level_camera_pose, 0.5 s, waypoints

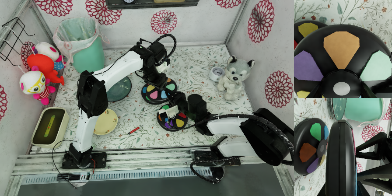R 88 704 474, -61 25 76, -26 -96 11, 32. L 45 689 519, 35 94 4, 74 -25 -62, 53. Camera 832, -2 84 55, 100 2 0
R522676368439525576474404511032 L511672380535594504574475438053

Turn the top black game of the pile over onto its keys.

R522677368440526575473404512000 L511671380535594504574475438064
